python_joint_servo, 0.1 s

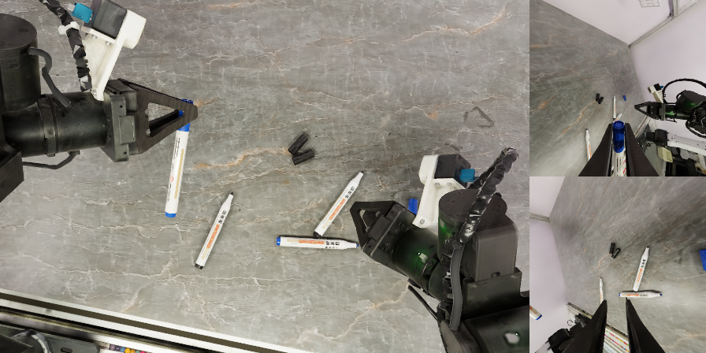R joints 24 76 49 -27 -18 46, 291 -118 136, 38 51 -77, -17 -78 -60, 24. L joints -10 81 62 -22 44 -25, 352 123 235, 40 -79 -48, -30 -60 74, 14. Camera 233 9 748, 13 2 -99, 20 -98 1
right.servo_j([0.419, 1.335, 0.855, -0.471, -0.309, 0.809])
right.gripper.move(0.024)
left.servo_j([-0.173, 1.416, 1.079, -0.375, 0.772, -0.438])
left.gripper.move(0.014)

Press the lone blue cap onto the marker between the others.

right.servo_j([0.389, 1.402, 0.908, -0.564, -0.225, 0.727])
left.servo_j([-0.120, 1.317, 1.109, -0.442, 0.694, -0.370])
left.gripper.move(0.000)
